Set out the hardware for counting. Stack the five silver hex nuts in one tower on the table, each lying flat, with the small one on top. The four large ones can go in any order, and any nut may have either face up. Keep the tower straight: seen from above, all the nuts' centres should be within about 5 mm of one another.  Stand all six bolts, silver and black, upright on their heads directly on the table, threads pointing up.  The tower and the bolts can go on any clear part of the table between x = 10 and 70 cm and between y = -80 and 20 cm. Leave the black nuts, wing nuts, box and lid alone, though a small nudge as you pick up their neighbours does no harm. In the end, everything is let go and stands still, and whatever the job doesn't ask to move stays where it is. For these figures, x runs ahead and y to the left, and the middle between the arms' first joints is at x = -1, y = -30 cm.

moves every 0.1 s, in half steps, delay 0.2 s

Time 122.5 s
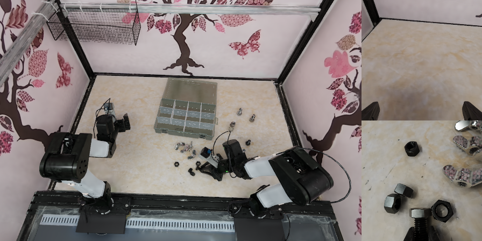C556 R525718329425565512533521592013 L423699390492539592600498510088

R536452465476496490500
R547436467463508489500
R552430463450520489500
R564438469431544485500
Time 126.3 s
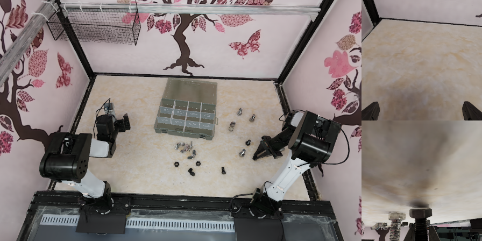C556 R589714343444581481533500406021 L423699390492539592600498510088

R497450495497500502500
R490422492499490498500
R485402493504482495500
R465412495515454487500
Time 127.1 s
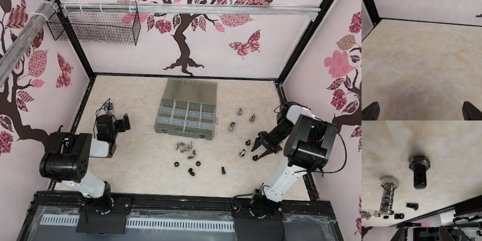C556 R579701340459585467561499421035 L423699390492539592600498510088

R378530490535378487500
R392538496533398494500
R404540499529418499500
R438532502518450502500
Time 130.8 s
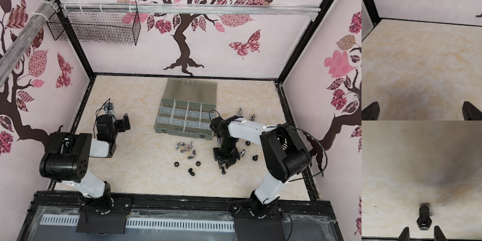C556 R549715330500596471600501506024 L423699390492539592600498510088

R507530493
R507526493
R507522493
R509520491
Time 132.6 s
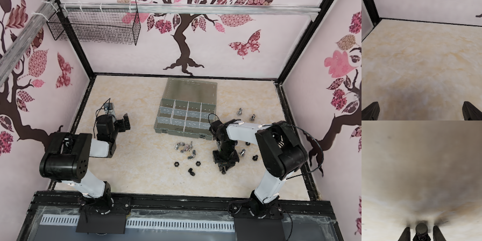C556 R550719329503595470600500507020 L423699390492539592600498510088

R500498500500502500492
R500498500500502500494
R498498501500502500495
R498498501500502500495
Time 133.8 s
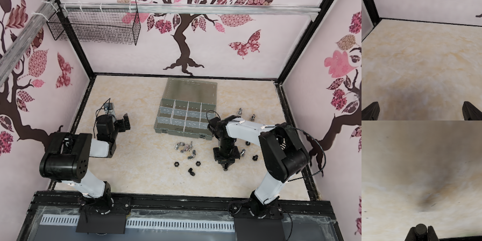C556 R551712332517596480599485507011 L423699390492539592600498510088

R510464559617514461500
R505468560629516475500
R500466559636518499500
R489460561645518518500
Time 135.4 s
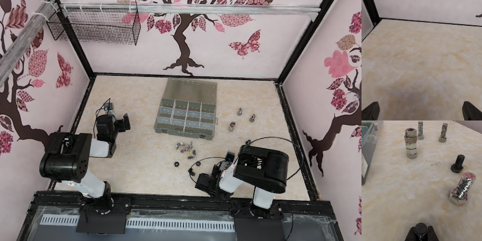C556 R556715341534535587594496465011 L423699390492539592600498510088

R497504500
R497504500
R497504500
R497502500
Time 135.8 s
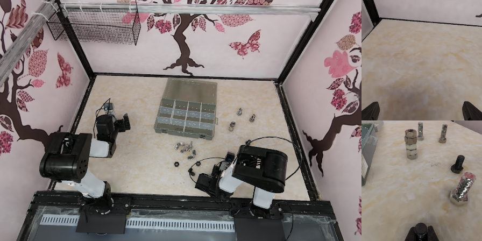C556 R556715341534534588593497465011 L423699390492539592600498510088

R499502498
R499504498
R499502498
R499502498
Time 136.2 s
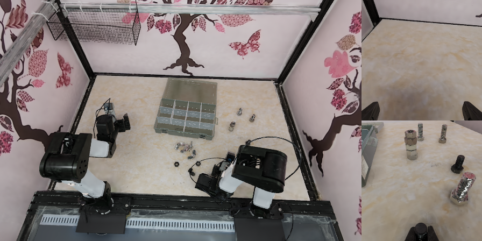C556 R556715341534534588593498464011 L423699390492539592600498510088

R499502498
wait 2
R499500498498500501539
R499496498498500501539
R506472498498500494523
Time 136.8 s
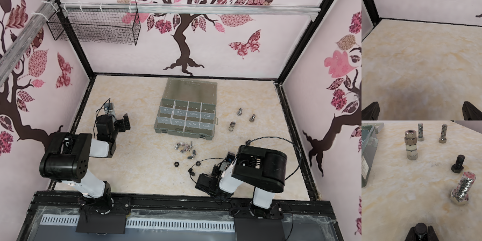C556 R555716340533535587594499465027 L423699390492539592600498510088

R513448498498500484500
R522428489476494463500
R529420482453486440500
R519420475423474425500
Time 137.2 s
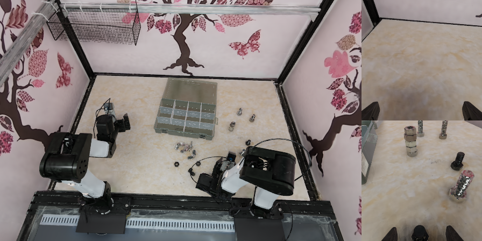C556 R556712339533540586594497466050 L423699390492539592600498510088

R511426470401464415500
R494424470390452421500
R481422469386442431500
R468416479405442449500
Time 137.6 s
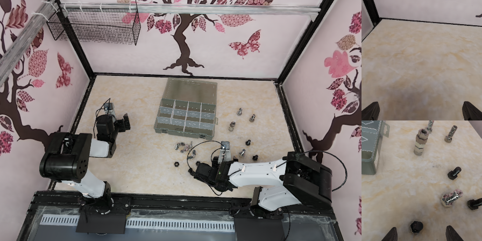C556 R551700338534562571592464487050 L423699390492539592600498510088

R459416487427446466500
R466436497457460477500
R473454507480474485500
R493472507492486489500
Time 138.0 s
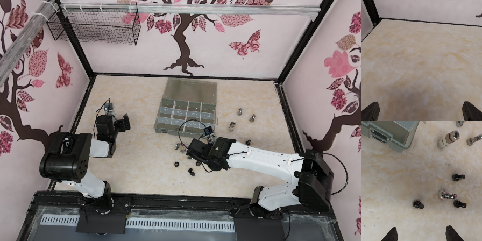C556 R541687337528582551586455525050 L423699390492539592600498510088

R501482509499494491500
R507484510503496493500
R505484511504498495500
R505484514505498497500
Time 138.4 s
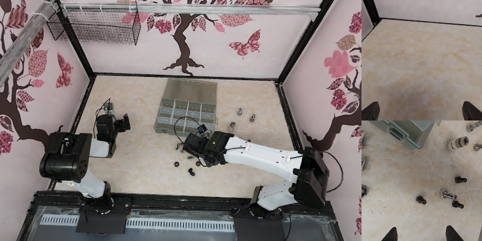C556 R539685337528584548583454532050 L423699390492539592600498510088

R505482514505498497500
R505484514505500497500
R502486510505500497500
R503492508505500497500
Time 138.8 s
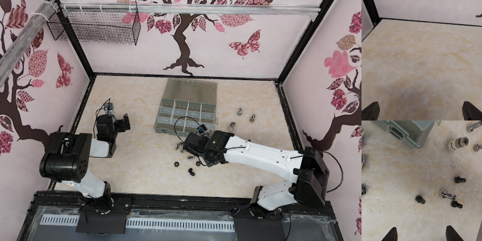C556 R539684337528584547583454533050 L423699390492539592600498510088

R505496507
R503498505
hold
hold
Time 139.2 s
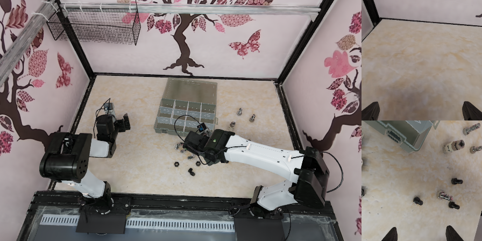C556 R540683338528582549582453532050 L423699390492539592600498510088

hold
hold
hold
hold
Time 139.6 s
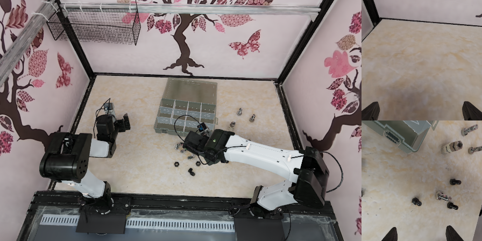C556 R540683338529582549582452532050 L423699390492539592600498510088

hold
hold
hold
hold
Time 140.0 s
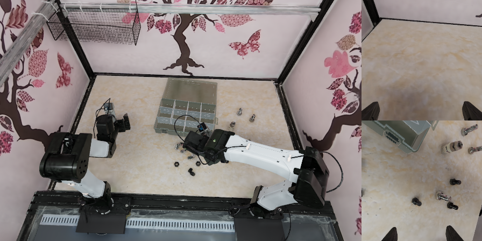C556 R540683338529582549582452532050 L423699390492539592600498510088

hold
hold
hold
hold
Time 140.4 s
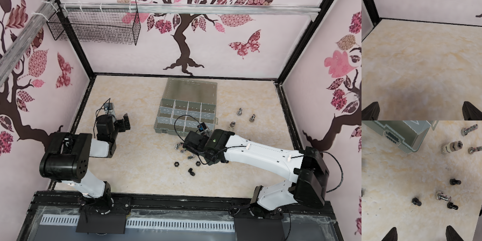C556 R540683338529582549582452532050 L423699390492539592600498510088

hold
hold
hold
hold
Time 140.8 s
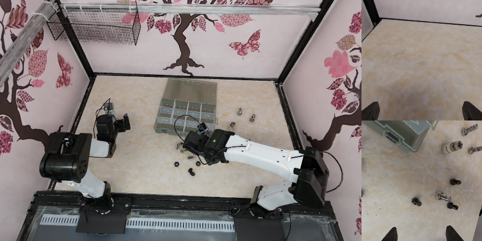C556 R540683338529582549582452532050 L423699390492539592600498510088

done
